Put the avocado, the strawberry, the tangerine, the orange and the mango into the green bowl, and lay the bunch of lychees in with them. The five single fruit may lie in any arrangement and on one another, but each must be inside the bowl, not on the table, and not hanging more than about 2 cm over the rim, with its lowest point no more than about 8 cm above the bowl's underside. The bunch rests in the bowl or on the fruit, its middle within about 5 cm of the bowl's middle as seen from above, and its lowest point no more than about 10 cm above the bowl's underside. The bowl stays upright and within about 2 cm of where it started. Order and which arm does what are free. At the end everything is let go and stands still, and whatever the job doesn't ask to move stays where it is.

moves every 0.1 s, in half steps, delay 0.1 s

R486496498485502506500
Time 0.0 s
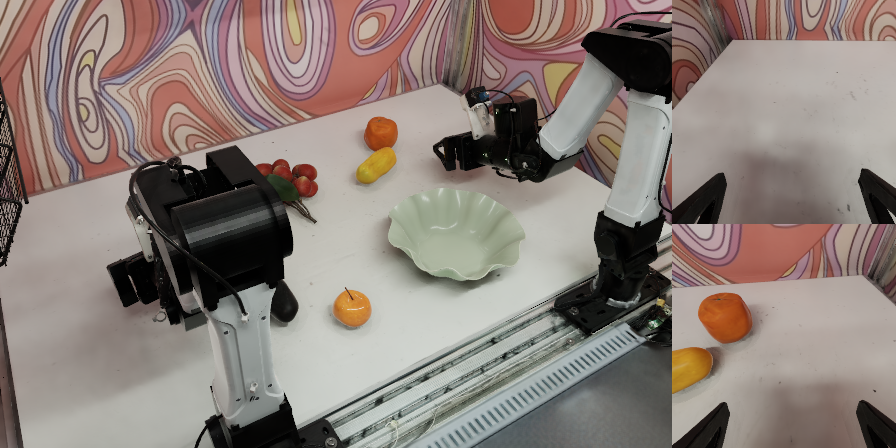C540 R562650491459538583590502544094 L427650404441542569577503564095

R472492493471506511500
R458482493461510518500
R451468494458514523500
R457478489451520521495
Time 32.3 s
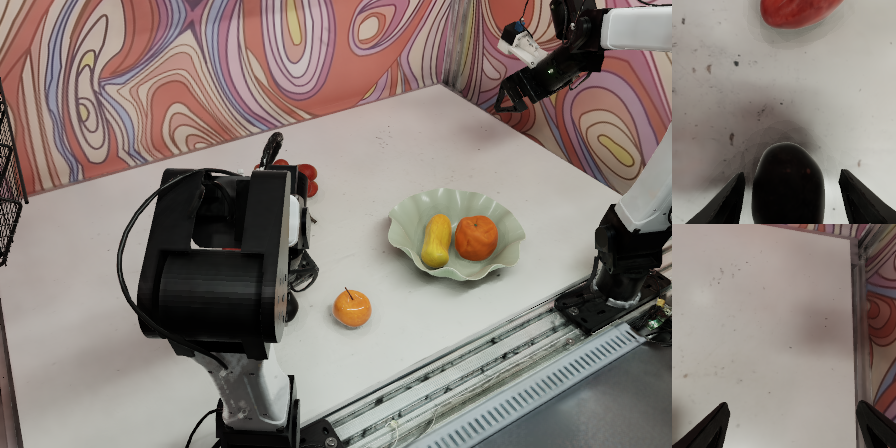C540 R587627492467576556580490560094 L475659396484589543581487558066

L504508492497502500492
L504504495499502498492
L502502499500502500492
L502500499500502500492
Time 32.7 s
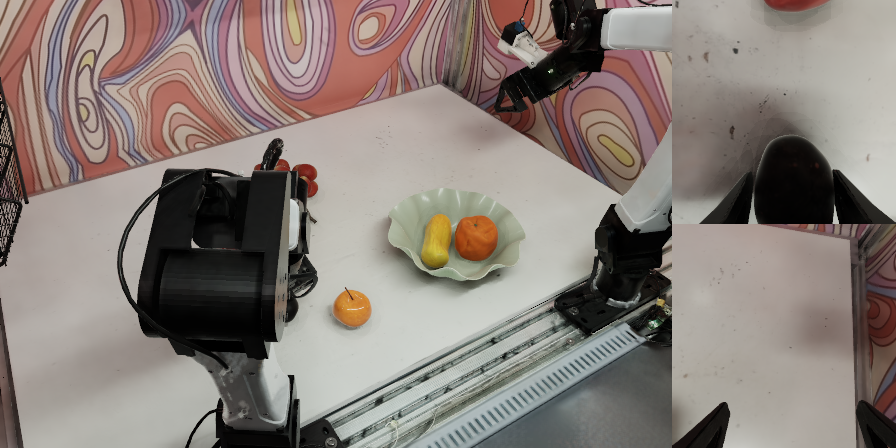C540 R587627492467576556580490560094 L476661395485590541581488557054

L500498500500500500492
L500498500500500500492
L500498500500500500492
L500498500500500500492
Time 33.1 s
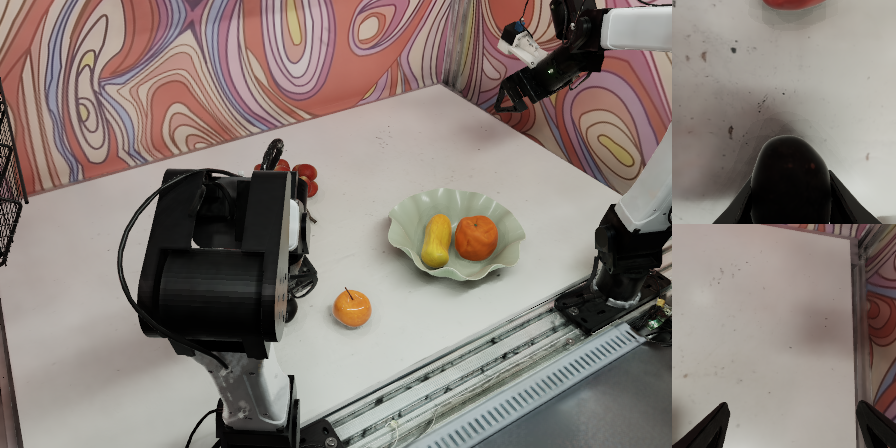C540 R587627492467576556580490560094 L476661395485590541582488557043

L500498500500500500492
L500498500500500500495
L500498500500500500495
L500498500500500500506
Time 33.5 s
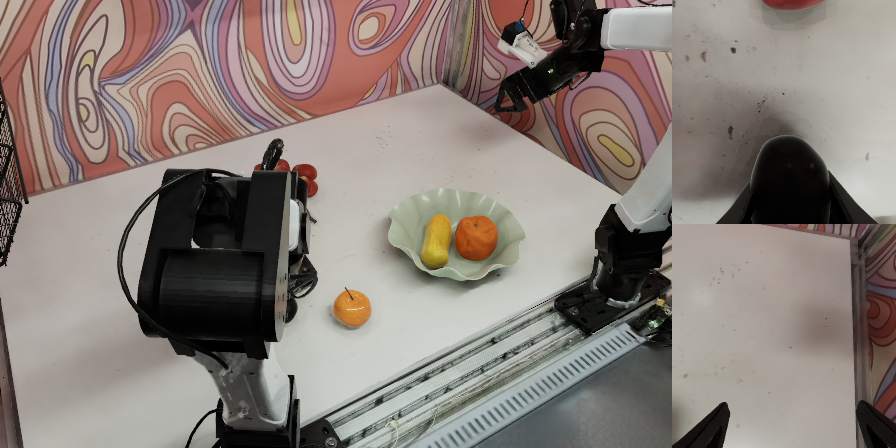C540 R587627492467576556580490560094 L476661395485590541582488557042

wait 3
L499468498
L499436498
L517396510500512500500
L534374522503524500500
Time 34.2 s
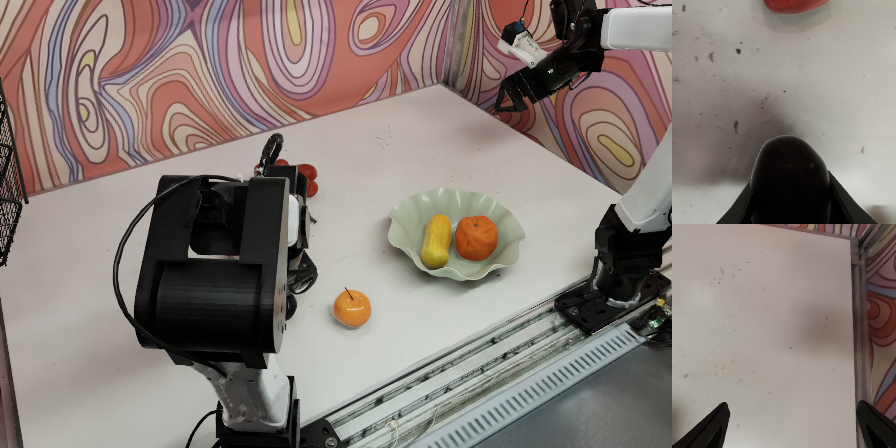C540 R587627492467576556580491560094 L476656395485590541582488556042

L552400524496528501500
L566436519491530501500
L570464518488528501500
L547486510488518501500
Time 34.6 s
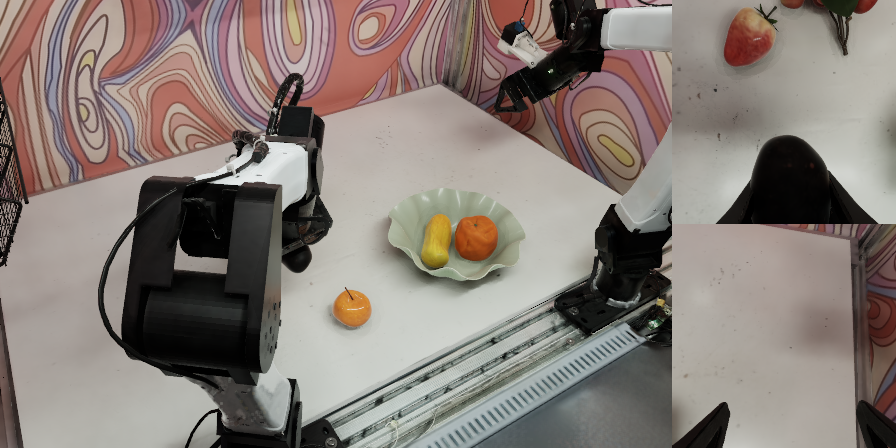C540 R587627492467576556580491560094 L484639401491588547589486544042

L550486521493516500500
L558482529496518501500
L576478543498522501500
L558482535500516500500
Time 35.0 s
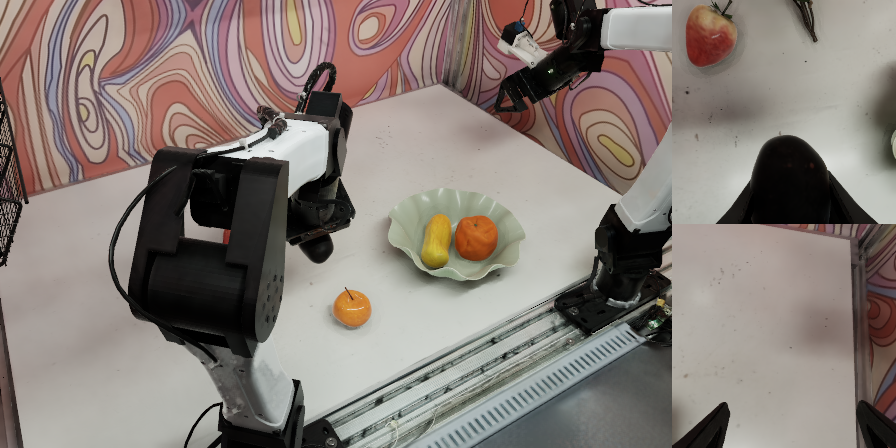C540 R587627492467576556580491560094 L493637405495590544593488535042

L555484534500516500500
L559486536500518500500
L577484548500522500500
L560488538500518500500
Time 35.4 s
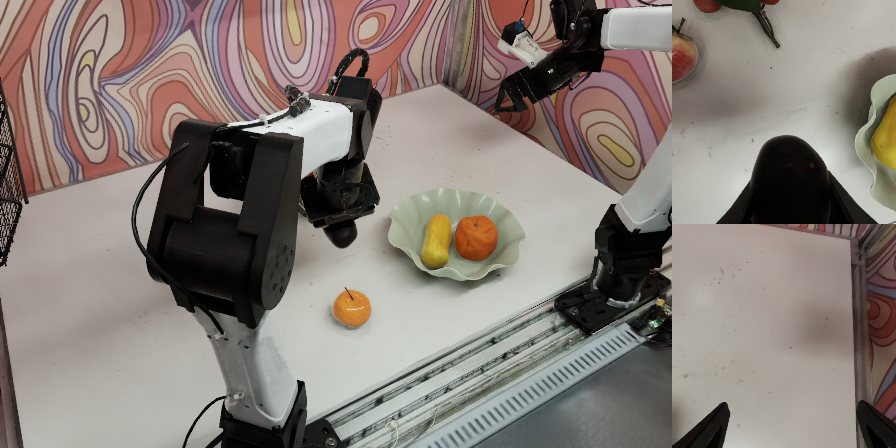C540 R587627492467576556580491560094 L502634410500590544596488526042

L559490536500518500500
L562490537500518500500
L579486547500524500500
L562490534500518500500
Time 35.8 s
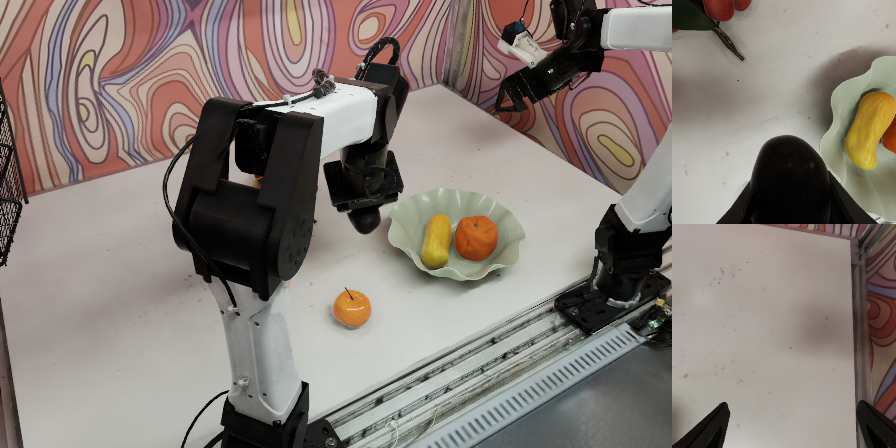C540 R587627492467576556580491560094 L512633416504590544598488516042

L561490532500518500500
L562490534498520501500
L580488545500524500500
L562492534500518500500
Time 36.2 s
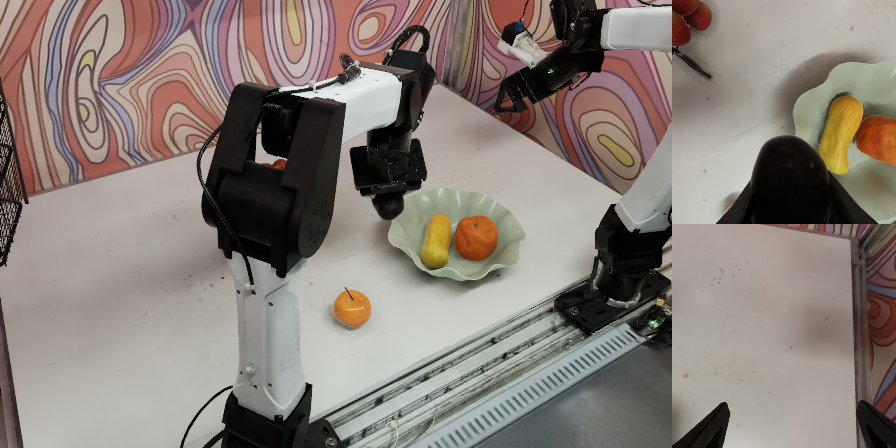C540 R587627492467576556580491560094 L522631422508590543599488507042

L561498530498520501500
L564498533498520501500
L579494544498524501500
L562500531498520501500
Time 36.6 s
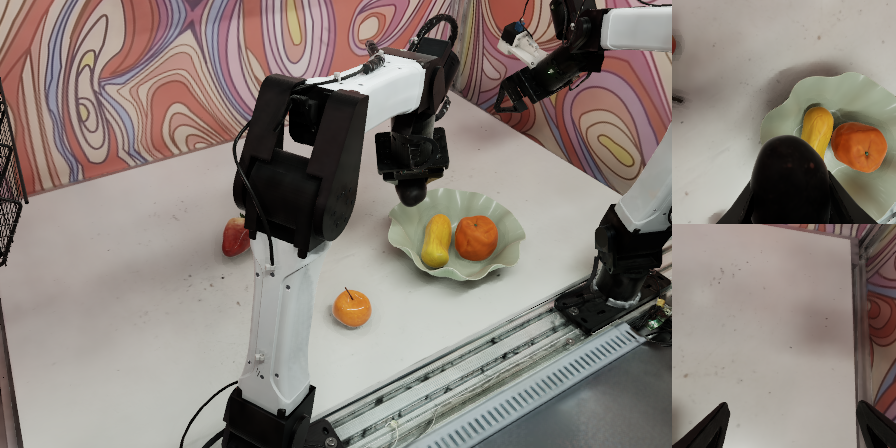C540 R587627492467576556580491560094 L532629429512590543599488497042

L562510527498520501500
L563520528498522501500
L578524539498524501500
L560522528498520501500
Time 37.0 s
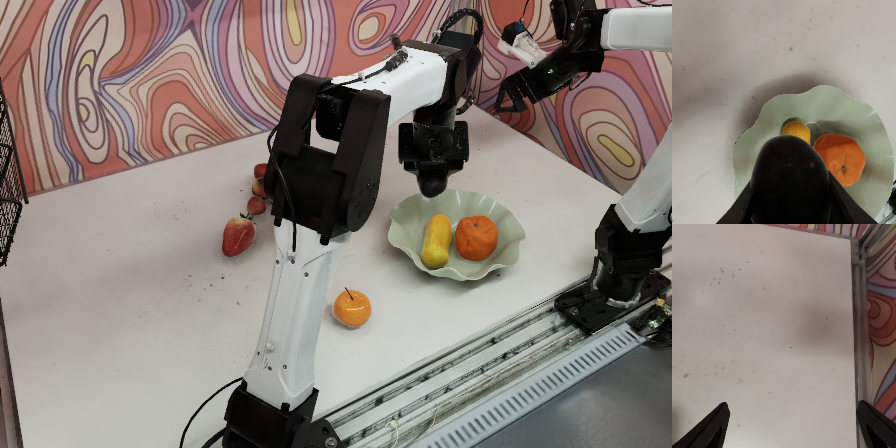C540 R587627492467576556580491560094 L541630434516589542599489487042

L553538521497518500500
L542548517497516500500
L541548522502516499500
L537552520503512498500
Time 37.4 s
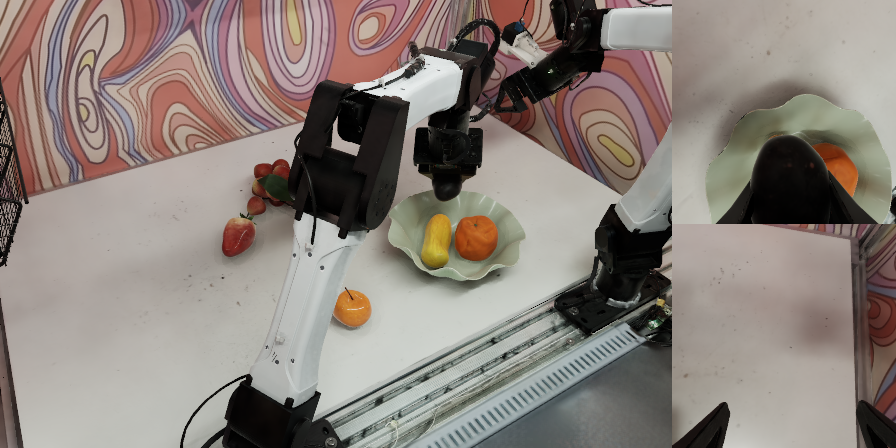C540 R587627492467576556580491560094 L548636437518591538597489479042

L530544518505508496500
L524540512505504496500
L520544510
L516538508
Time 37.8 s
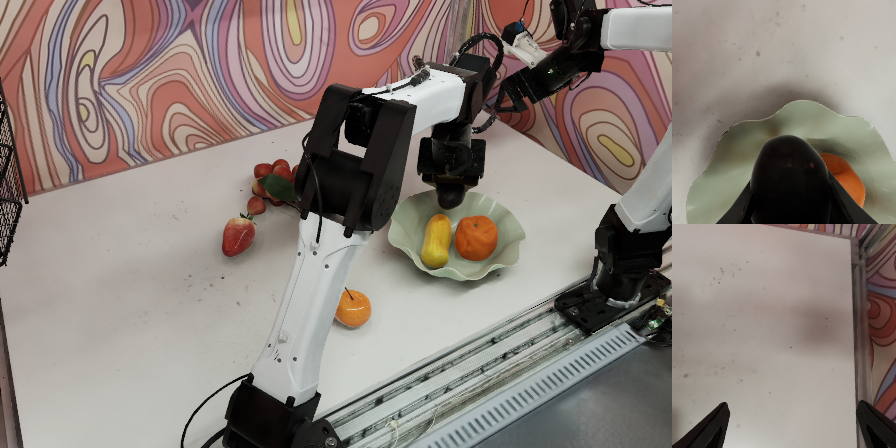C540 R587627492467576556580491560094 L550641439520590538596489476042

L516534508
L515532507
L514534505
L512538503
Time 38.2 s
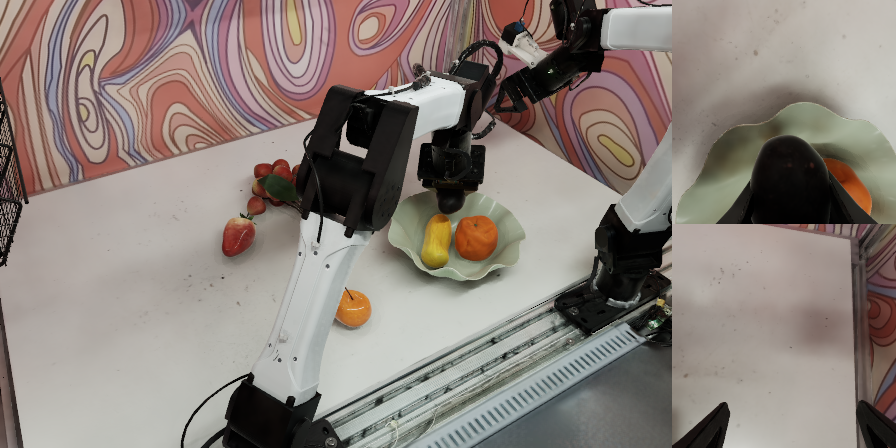C540 R587627492467576556580491560094 L551643439520590539596489476042

L514540505
L514534505
L512530506500502497530
L512524503499502498530
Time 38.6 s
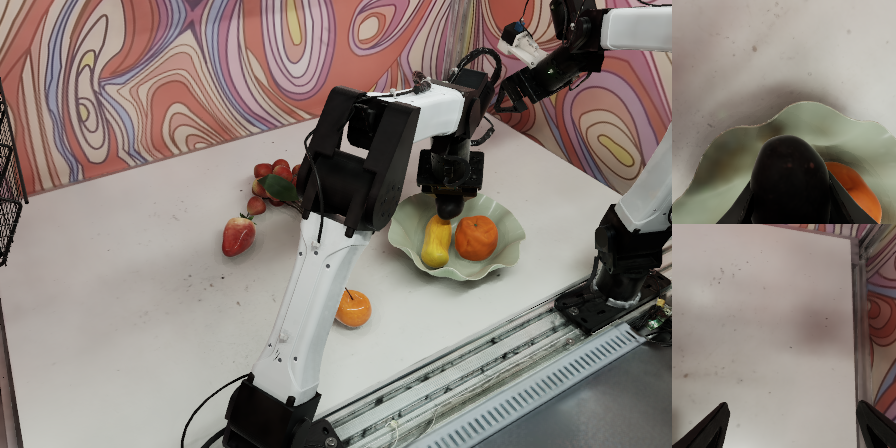C540 R587627492467576556580491560094 L551646439520590539596489476047

L512520503500502500518
L511520505
L511518505
L510514503
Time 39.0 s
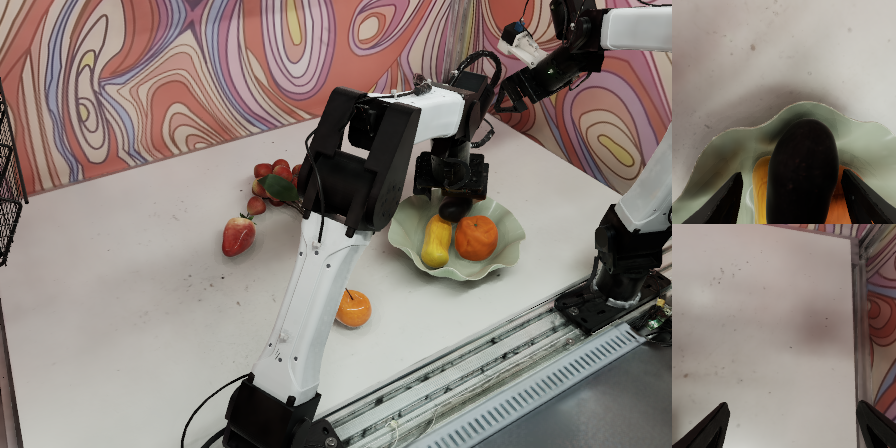C540 R587627492467576556580491560094 L551648439520590538596489476071

L507506502
L505498504
L502498503
hold
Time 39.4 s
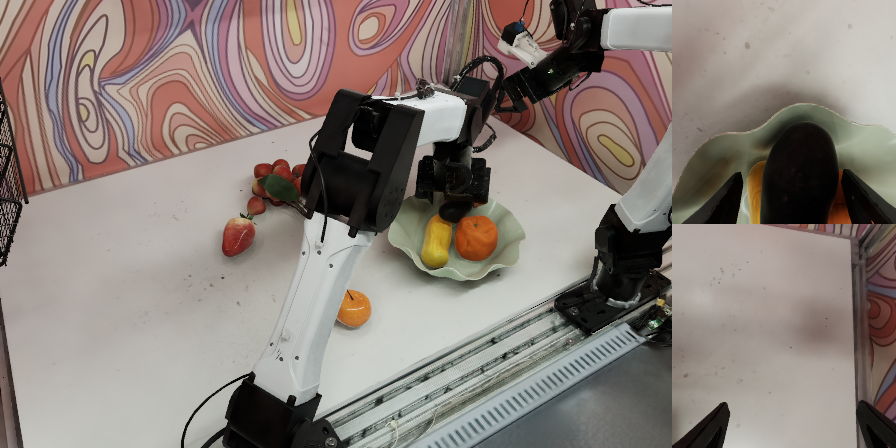C540 R587627492467576556580491560094 L552649440520590538596489475071

L491454487
L482412471
L467372458
L455334451503496498500
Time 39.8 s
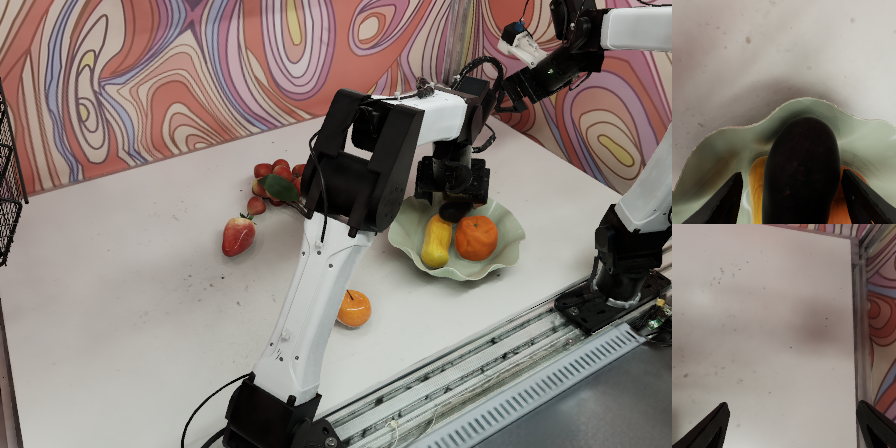C540 R587627492467576556580491560094 L551648438519591536596490475071

L463352463506496498500
L444388467504494499500
L422434468500494503500
L403458462495492506500
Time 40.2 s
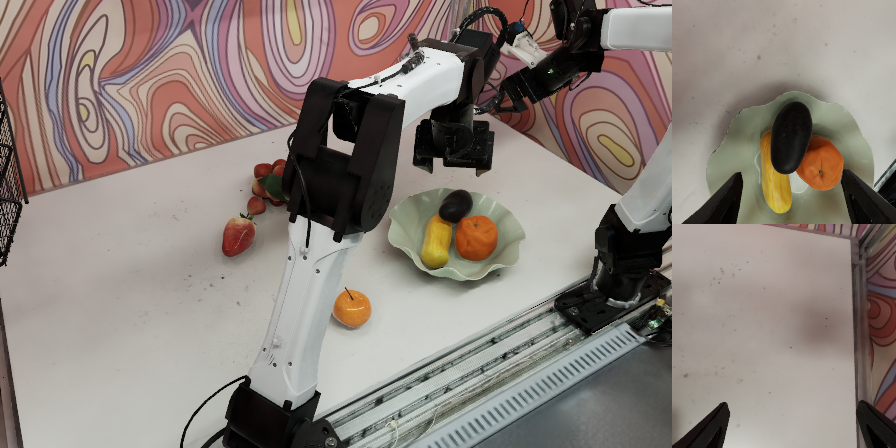C540 R587627492467576556580491560094 L548629434521589540596488475071

L417464471496494505500
L418468476500494503505
L416478477501496502505
L402490475
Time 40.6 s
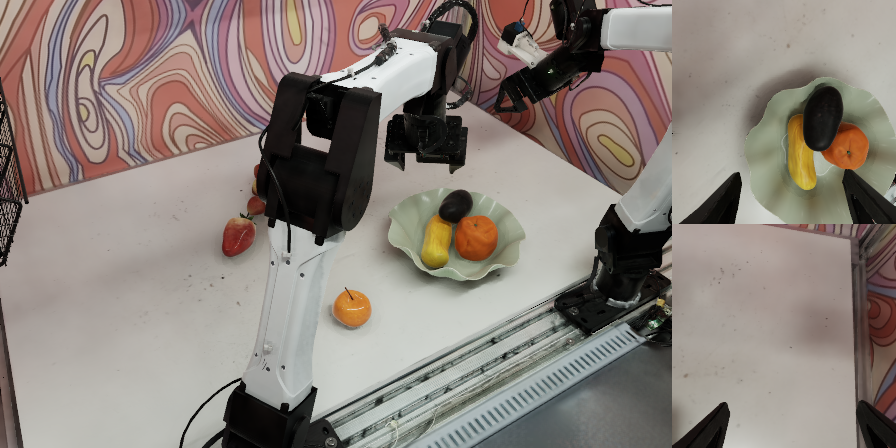C540 R587627492467576556580491560094 L536627431517591539597491479074

L425482488
L429482495506496498500
L431488494509498499500
L419498487506498498500
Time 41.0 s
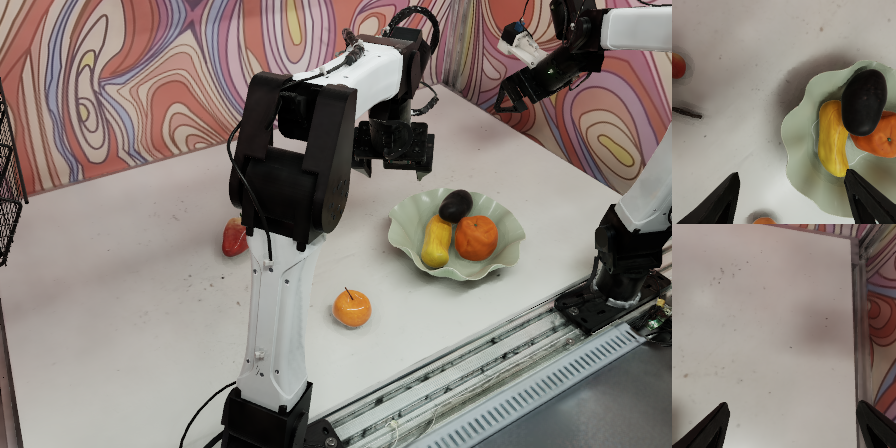C540 R587627492467576556580491560094 L523629430514592538598493481075

L432490492506498498500
L432486498509496499505
L432490498509498499505
L419500490507498500500
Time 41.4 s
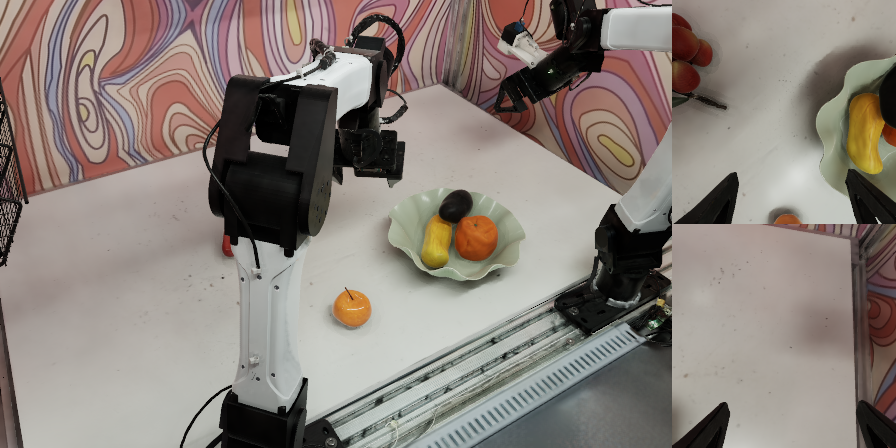C540 R587627492467576556580491560094 L512632429512592538598494484078

L434494494508498497500
L434494494509498499500
L434494494509500499500
L422498492509500499500
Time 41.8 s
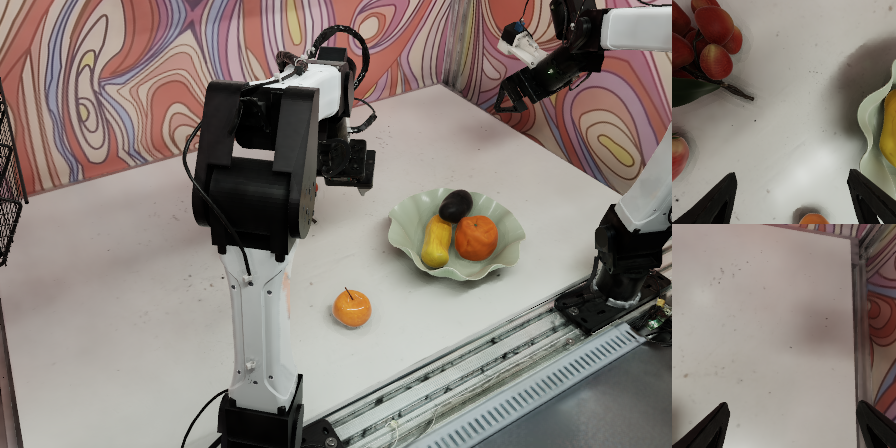C540 R587627492467576556580491560094 L500635428510592538599494486079

L436494494509498499500
L436494494509498499505
L434496494509500499505
L422500492509500499500
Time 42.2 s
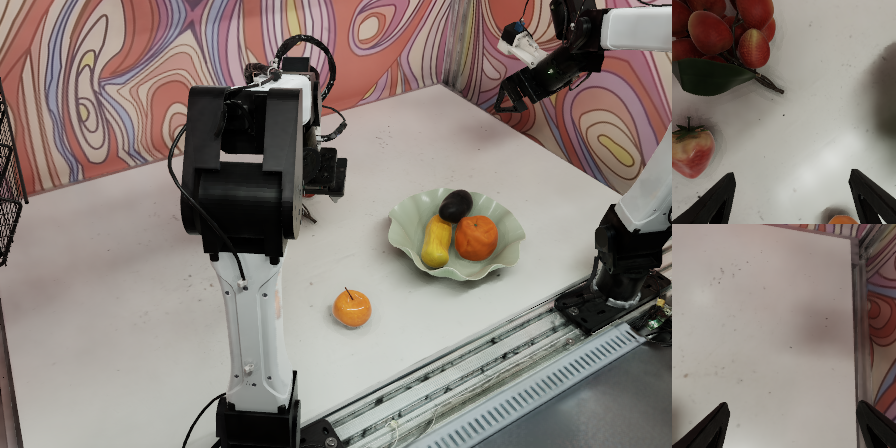C540 R587627492467576556580491560094 L489638427509592539599495489082

L435496493507498500500
L438496493507500500500
L439496495508500501500
L432502492507500500500
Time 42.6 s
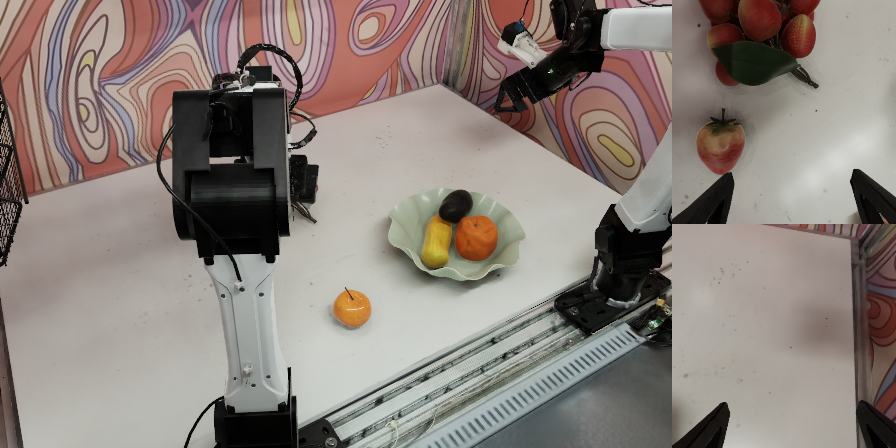C540 R587627492467576556580491560094 L477641427507591540600496491084

L437502492507498500500
L448500493507500500500
L461502494506502498500
L464502494
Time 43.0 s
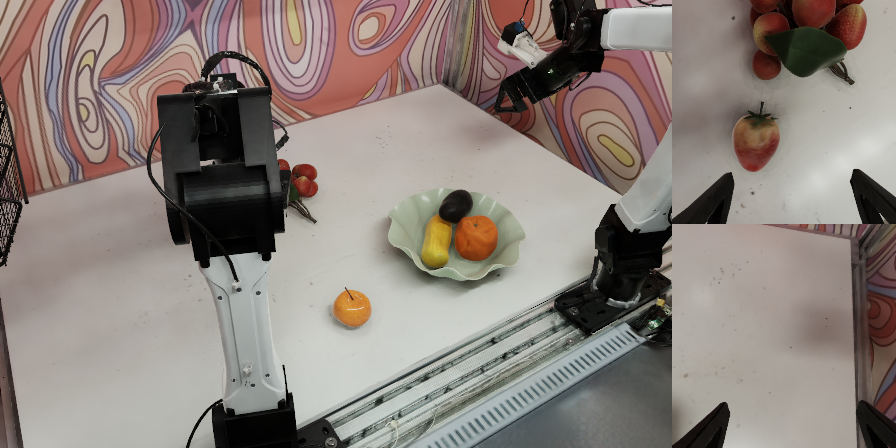C540 R587627492467576556580491560094 L467643426505591541600497493084

L465504493
L471506494
L480508493500502497500
L484510492
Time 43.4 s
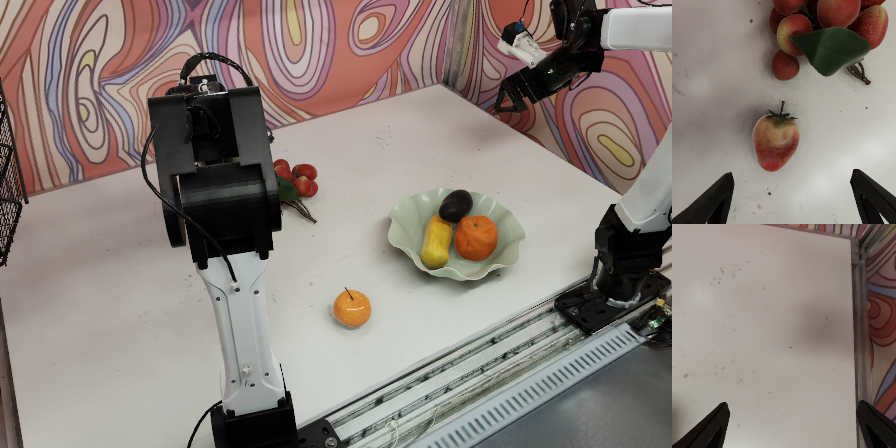C540 R587627492467576556580491560094 L461642426505590543600498493084

L484510492
L482510493500498497500
L482512493
L487510492
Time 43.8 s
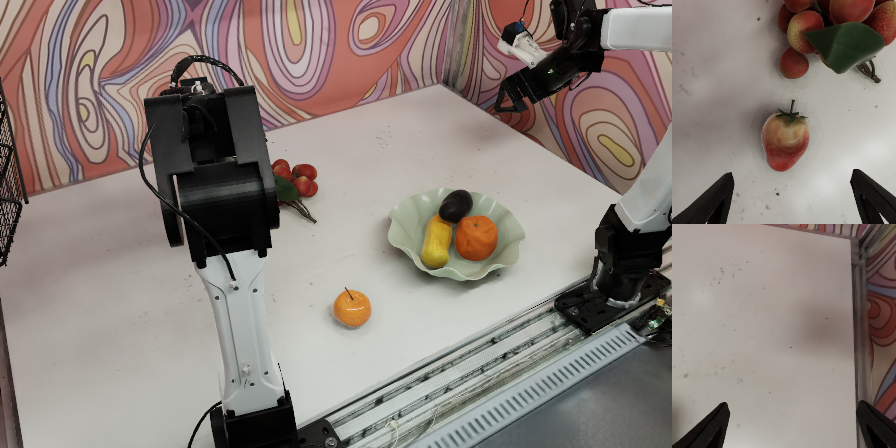C540 R587627492467576556580491560094 L458643426504590544600498493084

L494508492
L499508491
L500506493
L501506492
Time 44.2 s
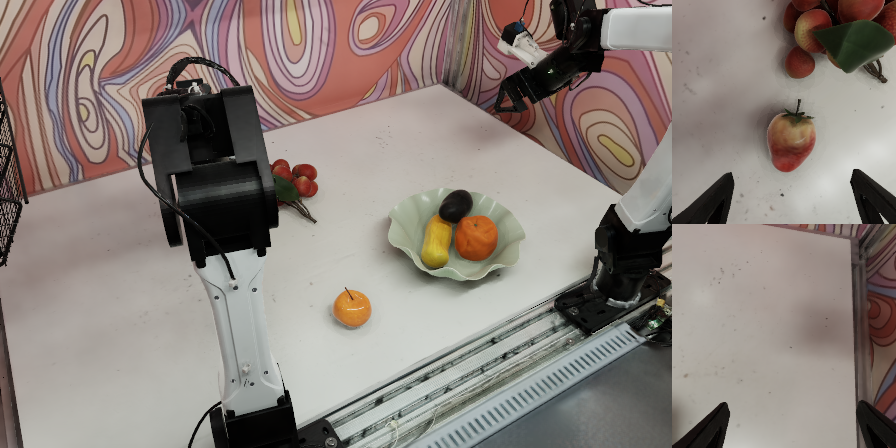C540 R587627492467576556580491560094 L457644426504590544600499494084

L500506493
L500506493
L499502496
hold
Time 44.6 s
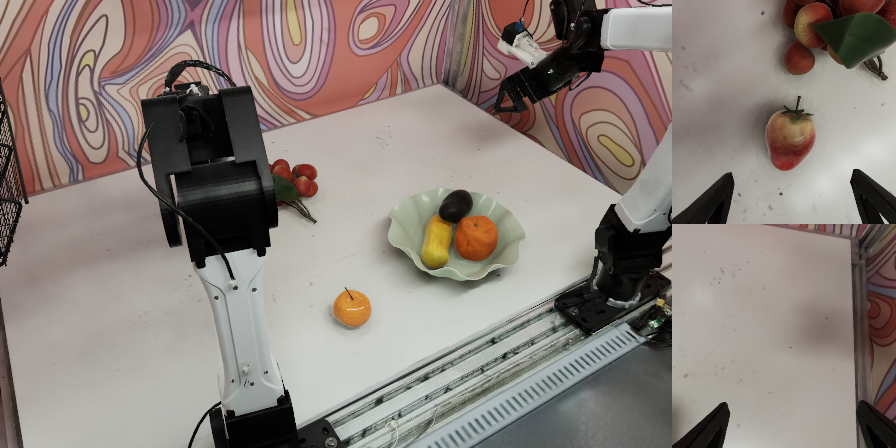C540 R587627492467576556580491560094 L457644426505590543600497494084

hold
hold
L503526510
L504548519
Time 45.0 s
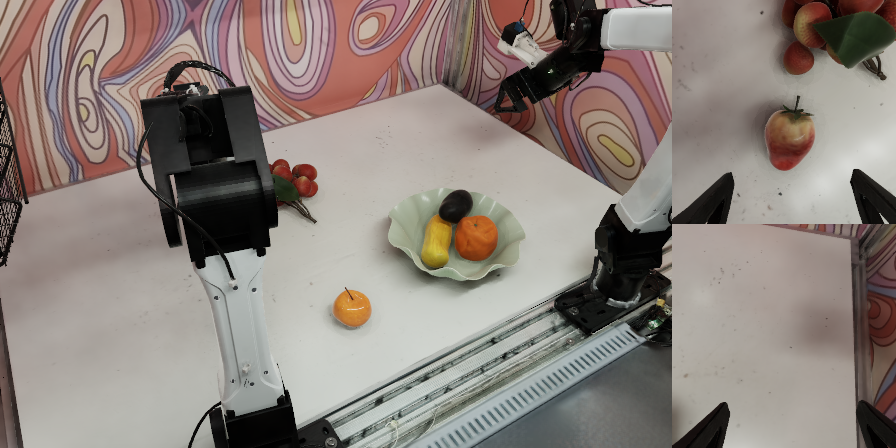C540 R587627492467576556580491560094 L457645426506590544600497494084

L506562525
L505552524
L506536525
L506524525
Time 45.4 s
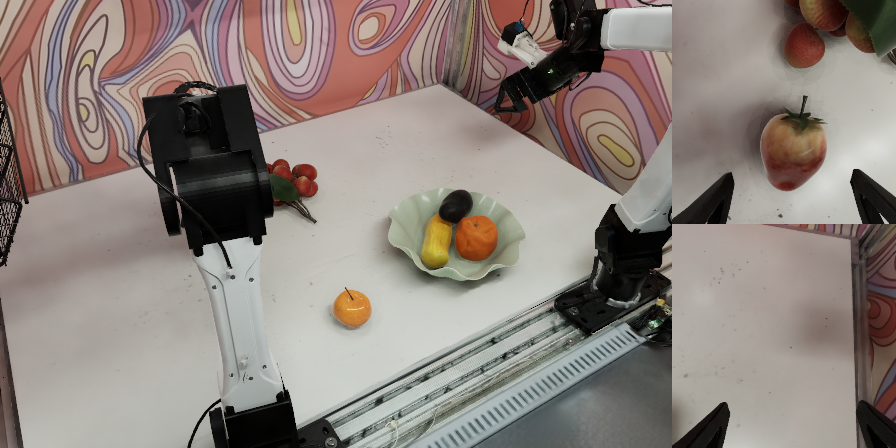C540 R587627492467576556580491560094 L457654427506591542600496493084

L505524524
L505526516
L505524514
L504520512
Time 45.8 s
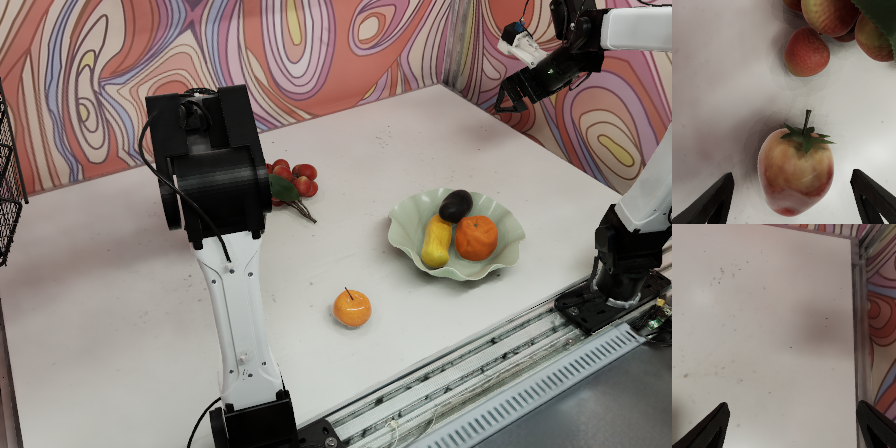C540 R587627492467576556580491560094 L457657430506590543600496493084

L504520512
L504520512
L505520511
L506514508498498501495
